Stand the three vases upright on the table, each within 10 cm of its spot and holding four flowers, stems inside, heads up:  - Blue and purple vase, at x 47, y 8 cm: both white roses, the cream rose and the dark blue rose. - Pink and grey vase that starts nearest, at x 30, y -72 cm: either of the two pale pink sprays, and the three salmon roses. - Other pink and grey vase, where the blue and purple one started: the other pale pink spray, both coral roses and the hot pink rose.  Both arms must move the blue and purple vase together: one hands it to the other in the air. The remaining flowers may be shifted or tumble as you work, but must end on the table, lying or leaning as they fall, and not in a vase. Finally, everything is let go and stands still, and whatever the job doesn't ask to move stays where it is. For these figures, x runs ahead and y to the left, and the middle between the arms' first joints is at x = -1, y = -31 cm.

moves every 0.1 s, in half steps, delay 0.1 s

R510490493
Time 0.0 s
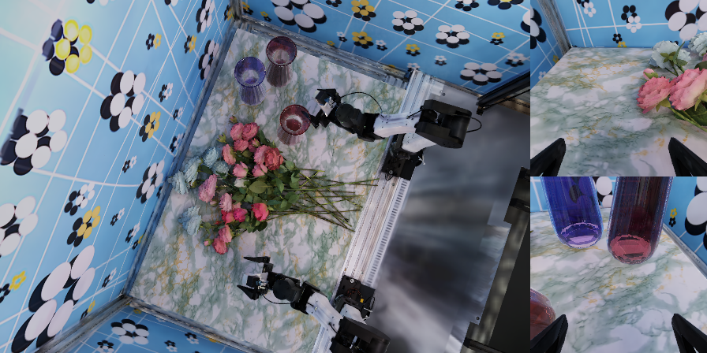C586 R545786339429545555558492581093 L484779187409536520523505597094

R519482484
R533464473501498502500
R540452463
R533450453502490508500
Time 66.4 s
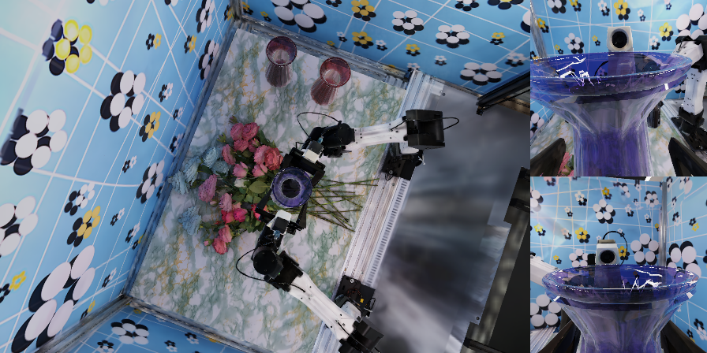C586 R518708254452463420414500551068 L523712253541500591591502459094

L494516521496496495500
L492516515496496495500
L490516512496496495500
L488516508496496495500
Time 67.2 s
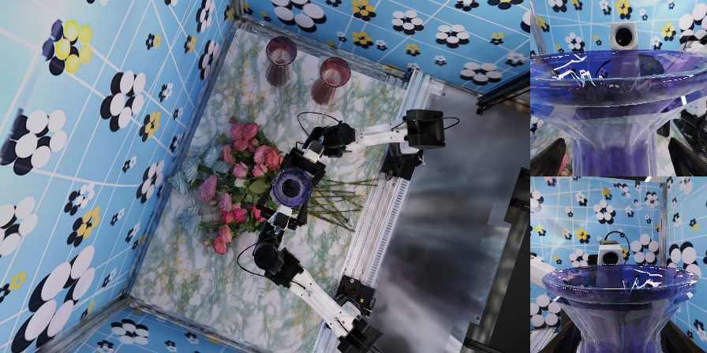C586 R519708254452463420414500551068 L523713255540500592592501460094

L495510503
L496506502
hold
hold
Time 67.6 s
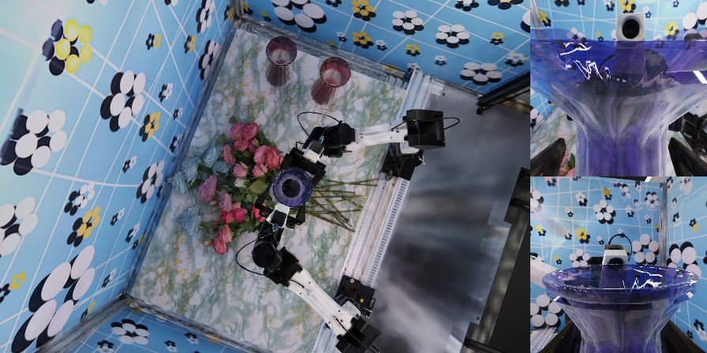C586 R519708254452463420414500551068 L522715256539501592592498461094

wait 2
L504498498
L505498497
L507498497
L509498496
L509498496
L509498496
L509498496501500502493
L509498496501500502493
L507498497501500502486
L506498495500500500486
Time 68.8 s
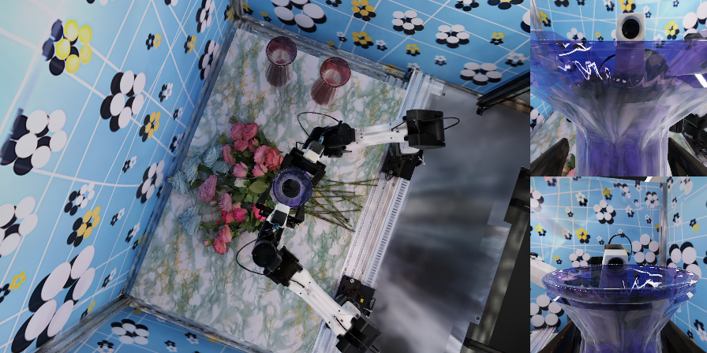C586 R519708254453463420414500551068 L522715256539501592592499461085

L506498495500500500486
L501498497500498500486
L501498497500498500493
L499498498500500500493
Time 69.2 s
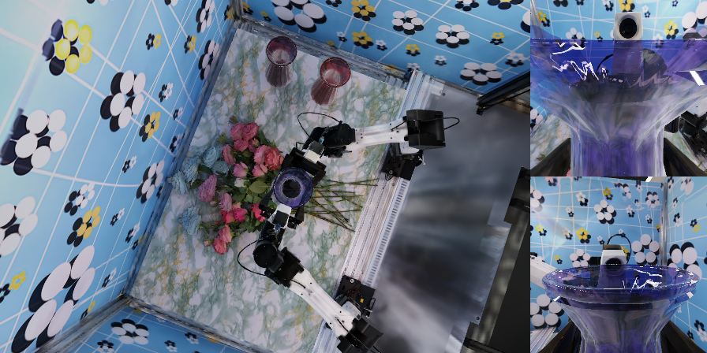C586 R519708254453463420414499551068 L523715256539501592592499461078

L500498500500500500493
R497500504
R497502504
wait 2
R498500501500500500525
R498500501500500500525
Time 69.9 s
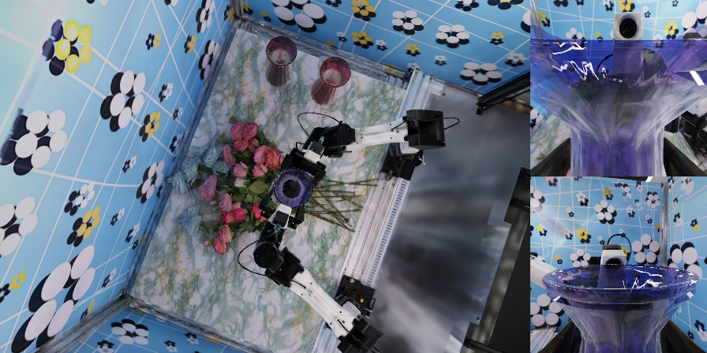C586 R519707254453462420414499551071 L523715256539501592592498461078

R497504499499500498518 L500496500
R493528495502498490500 L500486500507500505490
R491532495504496489500 L497486499506500504490
R493532495504496489500 L498486501506500504490
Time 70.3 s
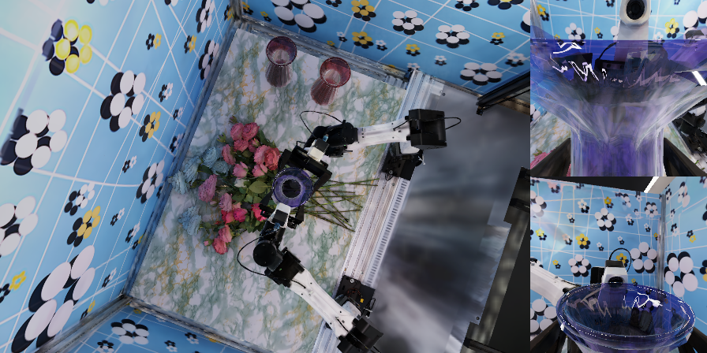C586 R520703255453459422415496553092 L523716256539502592592496461078

R498530505504496489500 L498486501505500506490
R505530515504496489500 L500486500505500506490
R520530537504496489500 L498488501505500506490
R532528556502496490500 L500488500505500506490
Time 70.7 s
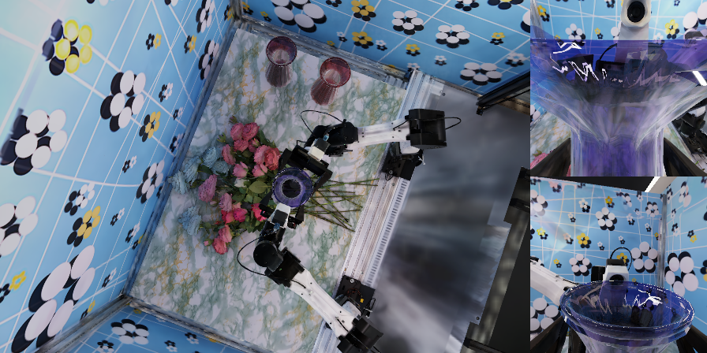C586 R520704256453459421415495553092 L523716256539502592592496461078

R543520570502498490500 L500490500504500505490
R548516572502496490500 L500492500
R539516552501494488500 L500496500
R530524548502500486500 L486500485500492500490
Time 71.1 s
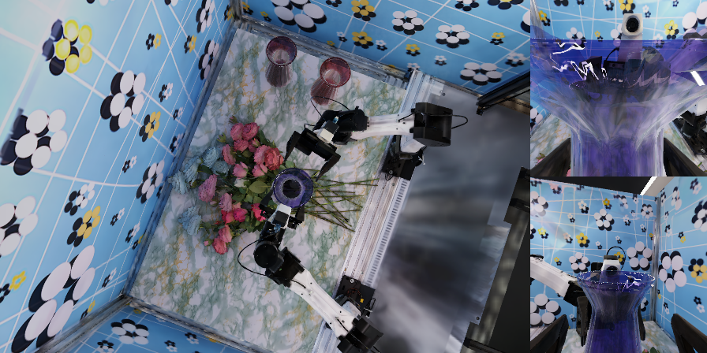C586 R525705267452460422416495555092 L523715256539501592592498461078

R524534549502508481500 L473504471500482500490
R512544548504520476500 L456508450500470500490
R499546547505530473500 L443508432500458500490
R489546532503526474500 L454492438502464504490
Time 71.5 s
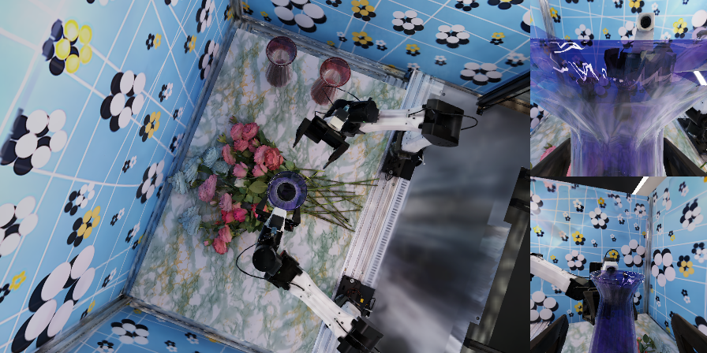C586 R531705276445463425420496560092 L519718252531502595595496469078

R475556536504530471500 L459482438503464507490
R465568546501538466500 L458482436504464509490
R464568544499536467500 L466492443503468507490
R467566547502538468500 L455496440503464505490
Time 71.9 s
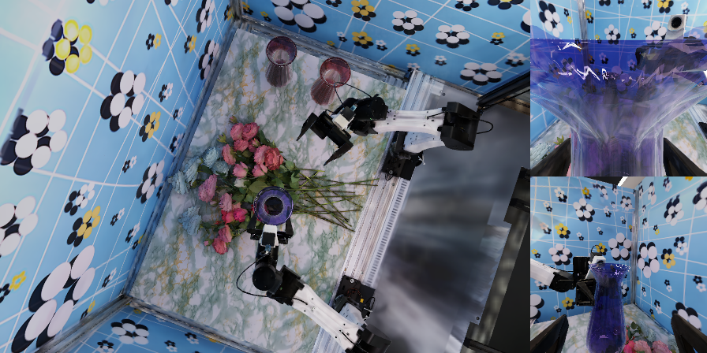C586 R532707280434469432429498570092 L511719243512502599599495488078

R466570550502540468500 L449496436503460507490
R471570545502536468500 L459494442503466507490
R474572546502538468500 L456492437504464509490
R475574550504542467500 L453490436503462510490
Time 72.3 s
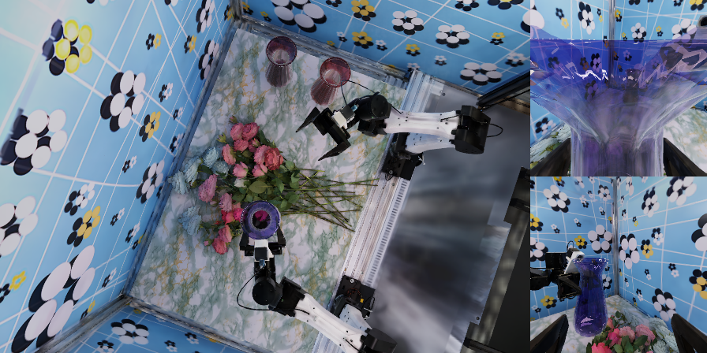C586 R530710285422475443441501581092 L502721235493503600600494507078

R478572546503538470500 L461490443503466510490
R478574546503538470500 L459494438503464510490
R478576546505538469500 L454500433503462510490
R481574543503536470500 L460502437503466510490
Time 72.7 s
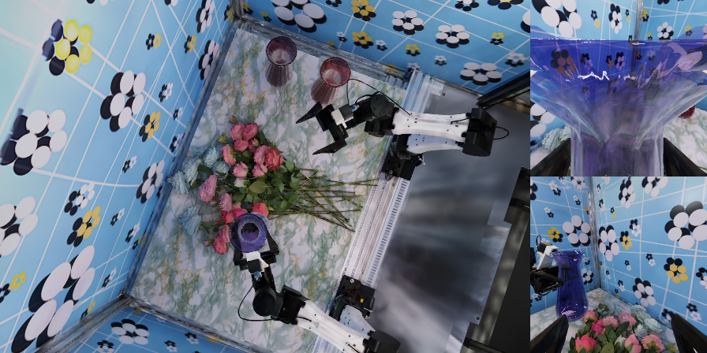C586 R529713290412481456455502589092 L496723227477504597597494523078

R485572543506536471500 L455502435503464512490
R487574542506538471500 L454498433503462514490
R487572537504534471500 L461492439503466516490
R488572539506536471500 L460490435503464516490
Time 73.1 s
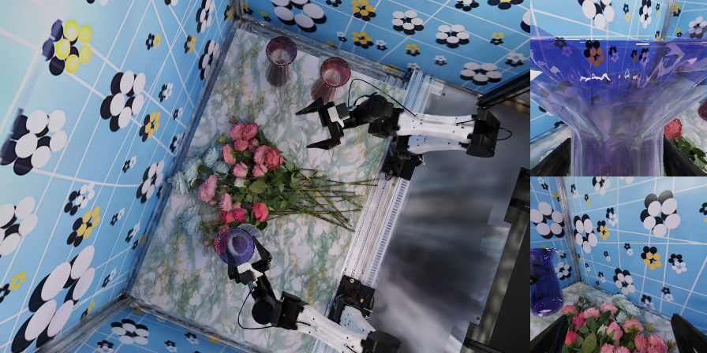C586 R527718297405489472472503596092 L488729218460506591591493540078

R490572543506538471500 L456490432502462519490
R492566539505534473500 L460486437502466519490
R493564541506536475500 L456488432502464519490
R494562543506538475500 L453490430502462517490
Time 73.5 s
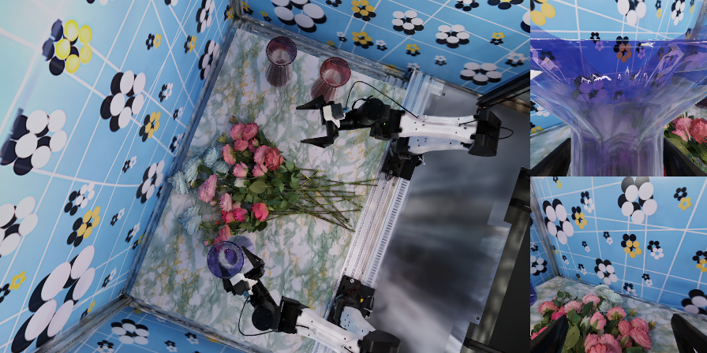C586 R526724303400499491490502600092 L480733208442507581581493558078

R496558538507534477500 L456492437502466517490
R496558542505536478500 L452500434501464515490
R496558546504538480500 L447508432500462513490
R494556543503536483500 L452510437500464513490
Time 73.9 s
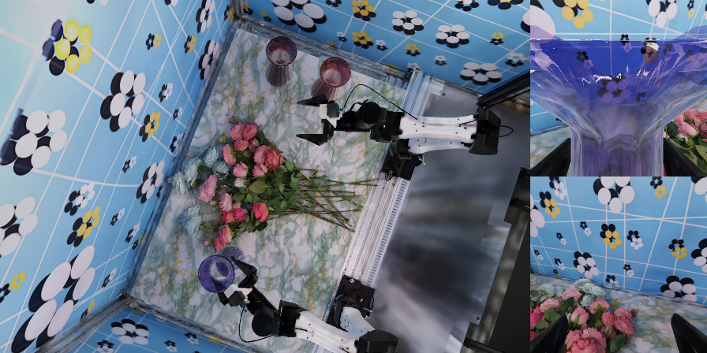C586 R526728308400506505505500600092 L474734200430506571571495570078

R491562546501538484500 L450514433500462513490
R490566549500540487500 L449514431500462513490
R493562546499538489500 L454508438499466516490
R496558546498538492500 L452512437499466516490
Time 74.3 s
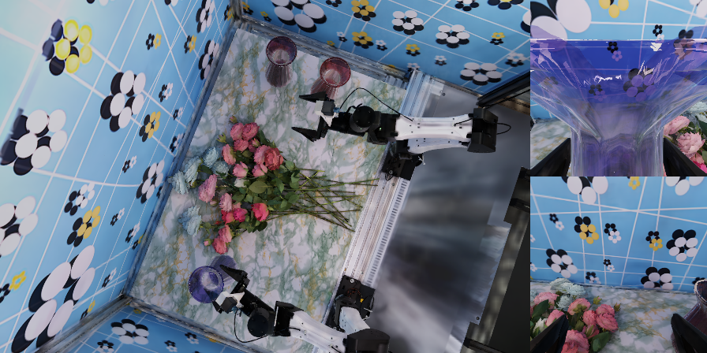C586 R525732314403509523523499597092 L466741191419508558558495582078

R497554548497540495500 L452514437500464518490
R497550544496538495500 L456512441500468518490
R497554544496540495500 L454512438498466519490
R498552546496540495500 L453510436499466521490
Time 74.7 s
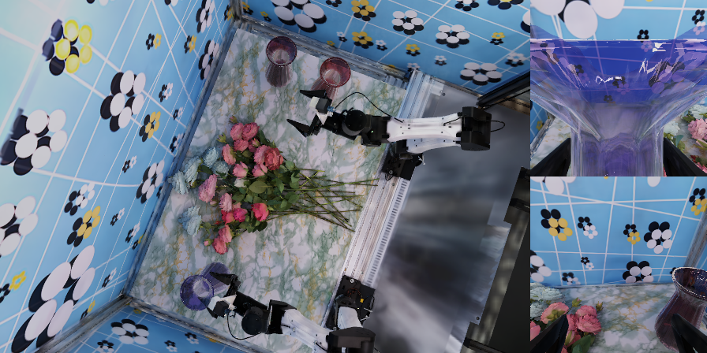C586 R525737321409511541541497591092 L458749183411510544543496590078

R499548543496538497500 L458502440500468522490
R498546550496542497500 L455504440498468523490
R497544553497548499500 L453500440499468525490
R495532540498536501500 L463478456500476527490
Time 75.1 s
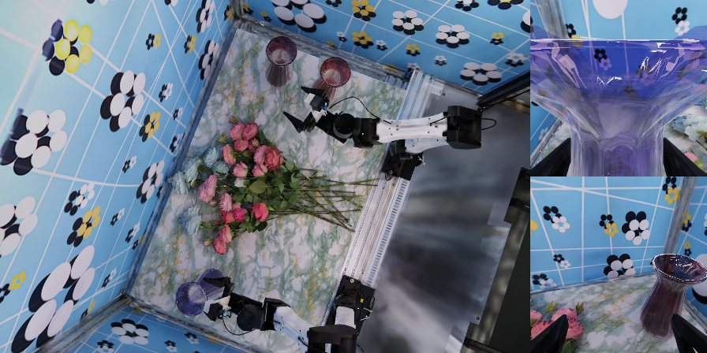C586 R525744328420514559559496581092 L451762174405514528528497596078

R496528542496540502500 L470470466500482527490
R499528547497544504500 L481482474498486523490
R494536556497552504500 L484490481499492521490
R496548555498552501500 L489496486500494518490
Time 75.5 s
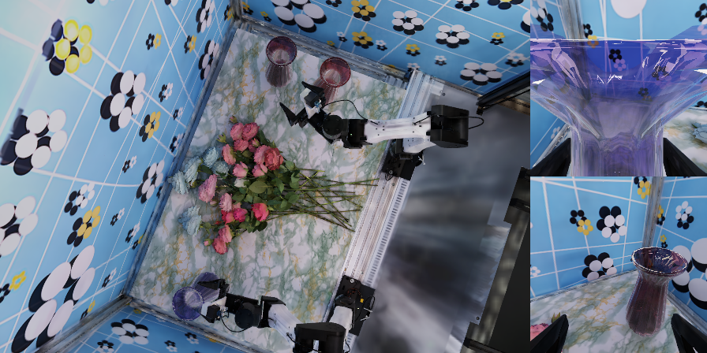C586 R524748335434514574574497567092 L448764171402508520520498598078

R502540541497540499500 L494498487497496512490
R505532538498536501500 L495500489498496510490
R505526533498532501500 L497500490498496505490
R502532532497530499500 L497502490498496505490
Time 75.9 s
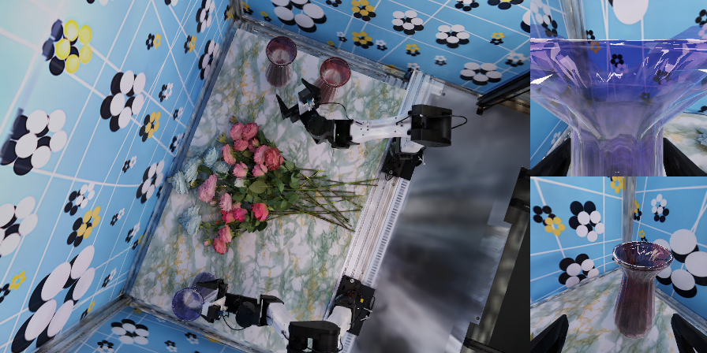C586 R524752340449513585586498552092 L447764170402504519519498598078

R504540531497528495500 L497504490
R508540525498522492500 L497504490
R507540523498520492500 L497504490
R506540522497518490500 L497504490
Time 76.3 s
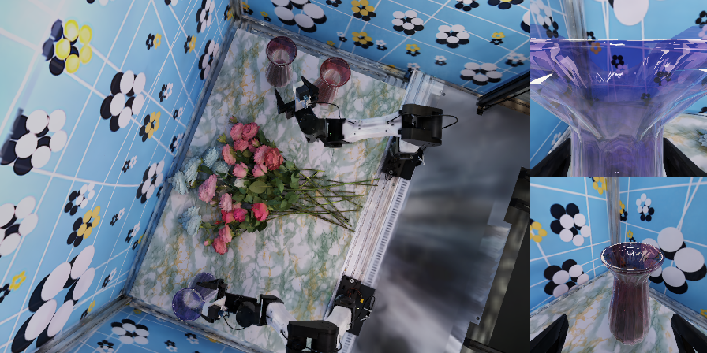C586 R523753344459513590591500541092 L447764170402503519519498598078

R502540523497518490500 L498502492
R502540523497518490500 L498502492
R504540518497514490500 L498502492
R503538512497510490500 L499502494
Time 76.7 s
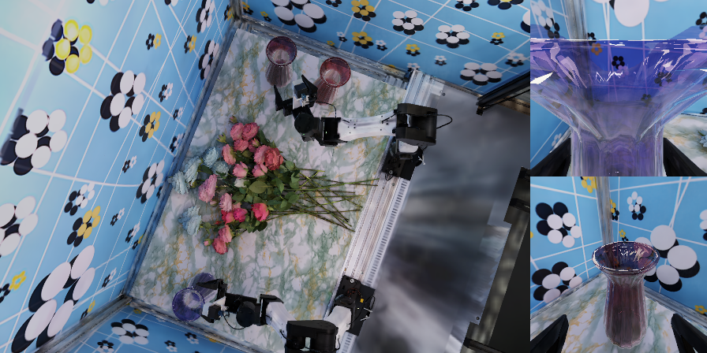C586 R523754346465513593594501535092 L447764170402502519519499598078

R504534509497508490500 L499502494
R503530507497506490500 L501502497
R503530505499504489500
R503532505499504489500
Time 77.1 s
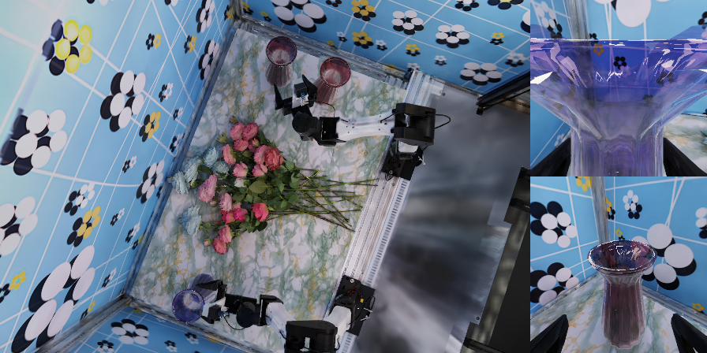C586 R524755347468513594595501532092 L447765169402502518518500598078

R502528504499502489500
R502518504499502494500
R501506502
hold
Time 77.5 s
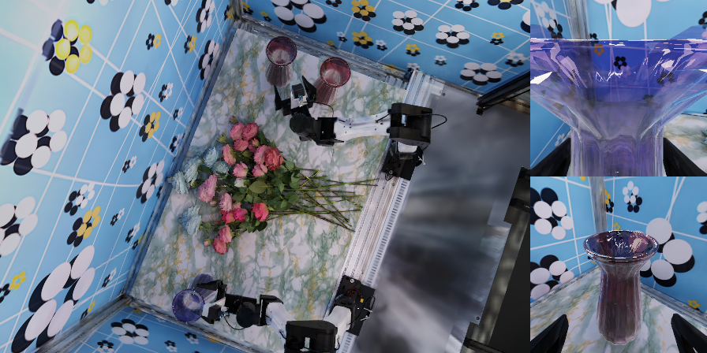C586 R524758347470515594595496531092 L447765169402502518518500598078

hold
hold
R495500513 L500502500499500498515
R491500527504500503500 L500502500499500498515
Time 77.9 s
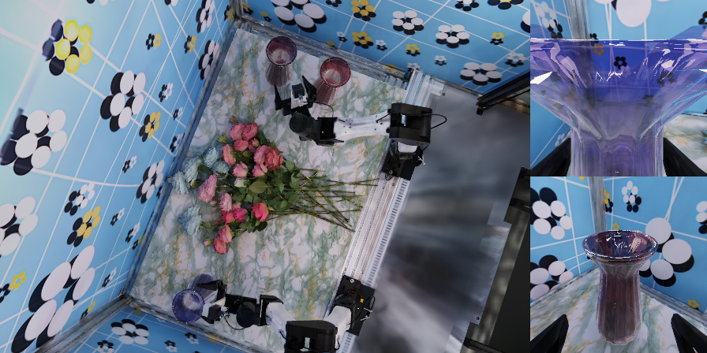C586 R524759348470515594595496531092 L447764169402501517517500598080

R485500547506498504500 L501504502499500498512
R477498558508496503500 L501522502499502489500
R470492561508494503500 L513530500500502487500
R463484562507492505500 L524530499500502487500
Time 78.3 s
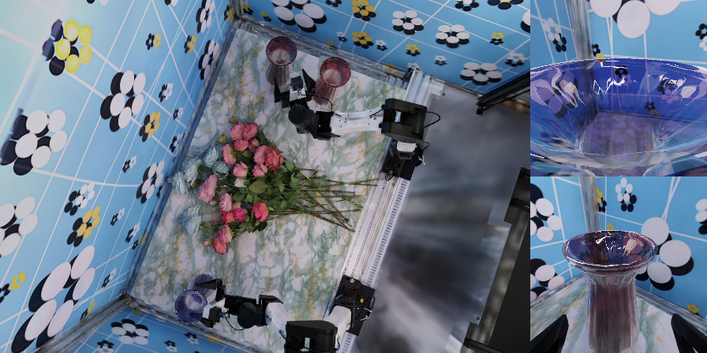C586 R524761354473514595596496528092 L446761169402496517517501599092

R464482553507490505500 L549528496499502489500
R465486548504490505500 L565526493499502489500
R472490534503488501500 L572518492501502493500
R475492521503488501500 L565508493
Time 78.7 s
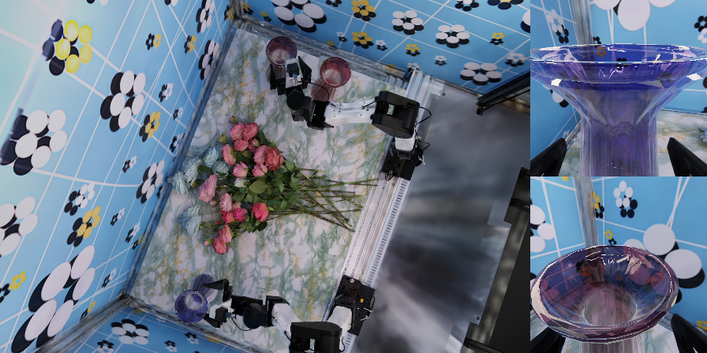C586 R521760366474511596596497527092 L453764167401501516516500599092

R479494512502490499500 L556506495
R481494507502490499500 L546508498
R484494503502492499500 L533510499
R486496503502492499500 L530512501
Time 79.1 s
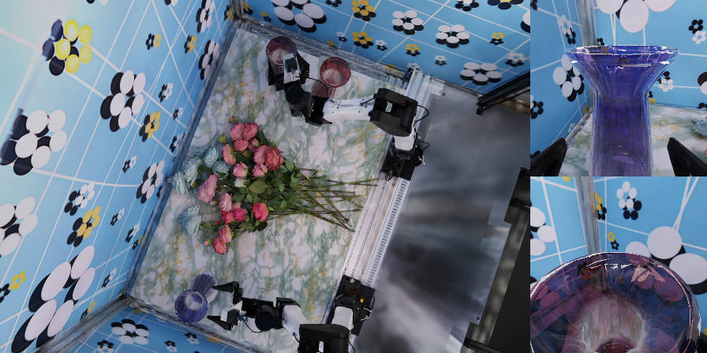C586 R519759369472511595596497528092 L461763166401500515515500599092

R486496503502494499500 L528514502500504496500
R486498503502494499500 L528516502500504496500
R488498503502494499500 L528516502499504494500
R490498503502494499500 L529514504499504494500
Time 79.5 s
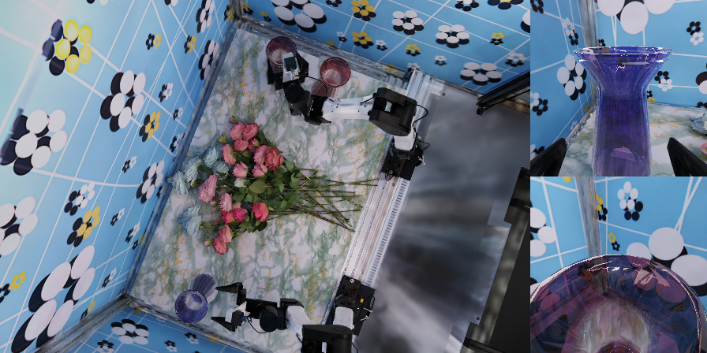C586 R519759370472511595596497528092 L463762165401499515515500599092

R491498504502494499500 L529514504500504496500
R489496501502494499500 L522516505502504495500
R488496499502494499500 L516520506501504493500
R488494499502492499500 L512518506501504493500
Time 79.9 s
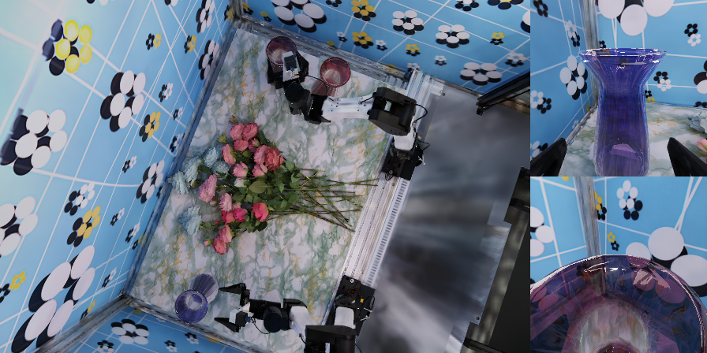C586 R519760370472511596596497528092 L466762165401498515515501599092

R488496499502492499500 L512518506501504493500
R490496498 L512520506501504493500
R495498498501496502492 L512520506501504493500
R497498499501498502492 L507518505501504493500
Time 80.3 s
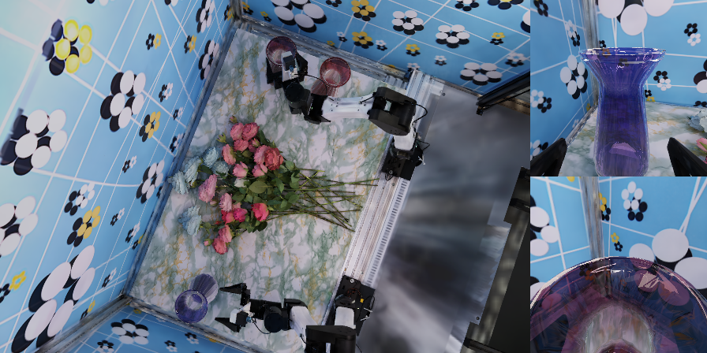C586 R518759370470511595595496530092 L466762165401499515515501599092

R500500500500500500484 L504512505500504496500
R500502500500500500484 L502508504
R502502499500502500484 L501508502
R502502499500500500484 L500506500
